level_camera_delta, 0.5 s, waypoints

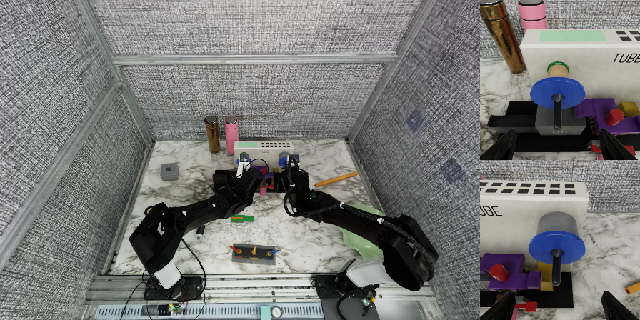R 190 702 499, 1 44 90, 100 -1 -1, 81. L 12 699 506, 2 41 91, 100 0 -2, 79. Camera 887, 0 78 63, 100 1 0

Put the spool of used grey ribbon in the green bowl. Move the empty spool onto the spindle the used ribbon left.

R498495505504501502501 L500500500500500500501
